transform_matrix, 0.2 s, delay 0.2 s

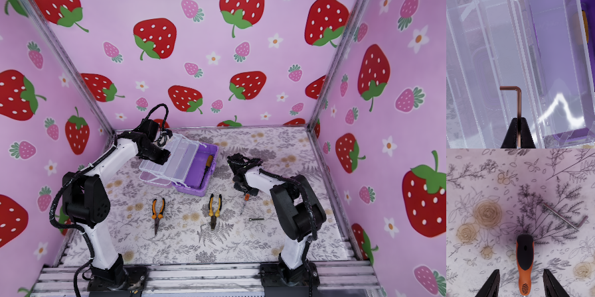R 335 -191 49, 32 -14 -94, -40 -91 0, 47. L 441 177 138, 32 -18 -93, -47 -88 1, 4. Camera -121 -100 900, 63 2 -78, -2 -100 -3
right matrix: 0.858 -0.404 0.318 0.335 -0.380 -0.915 -0.138 -0.191 0.346 -0.003 -0.938 0.049; gripper: 0.047
left matrix: 0.823 -0.469 0.322 0.441 -0.434 -0.883 -0.177 0.177 0.367 0.006 -0.930 0.138; gripper: 0.004

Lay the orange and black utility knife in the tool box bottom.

right matrix: 0.861 -0.404 0.310 0.334 -0.379 -0.915 -0.137 -0.194 0.339 0.001 -0.941 0.024; gripper: 0.048
left matrix: 0.833 -0.461 0.307 0.436 -0.434 -0.887 -0.154 0.180 0.344 -0.005 -0.939 0.126; gripper: 0.000
